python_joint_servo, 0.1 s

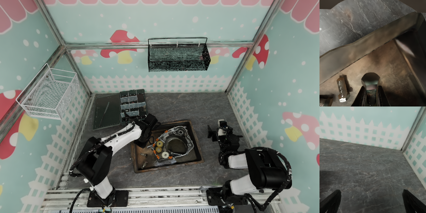R joints -4 89 12 65 -3 -9, 366 -318 112, 98 0 -21, 3 -99 15, 92. L joints -35 99 69 -52 -8 -96, 288 137 69, 18 5 -98, 87 -47 14, 15. Camera -86 55 886, 62 -2 -79, -1 -100 1
right.servo_j([-0.071, 1.548, 0.212, 1.136, -0.060, -0.152])
right.gripper.move(0.092)
left.servo_j([-0.612, 1.734, 1.199, -0.902, -0.136, -1.671])
left.gripper.move(0.015)

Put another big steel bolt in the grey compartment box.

left.servo_j([-0.592, 1.712, 1.405, -1.124, -0.165, -1.514])
left.gripper.move(0.000)
